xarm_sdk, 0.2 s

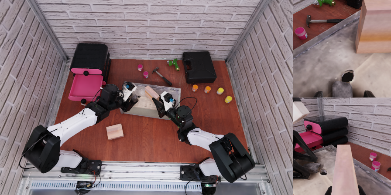R 327 -61 189, 71 70 -5, 70 -71 -1, 21. L 340 61 157, 58 -60 -55, -72 -69 0, 45. Camera -94 -28 961, 48 2 -88, 6 -100 1
right.set_servo_cartesian([326.5, -61.1, 188.6, -168.8, -87.1, 33.5])
right.set_gripper_position(197)
left.set_servo_cartesian([339.6, 61.2, 156.7, 179.7, -56.4, -45.7])
left.set_gripper_position(428)

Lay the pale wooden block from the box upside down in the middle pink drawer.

right.set_servo_cartesian([326.3, -60.5, 207.7, -152.9, -85.5, 18.0])
right.set_gripper_position(55)
left.set_servo_cartesian([323.7, 65.9, 171.1, 178.6, -53.8, -48.3])
left.set_gripper_position(441)
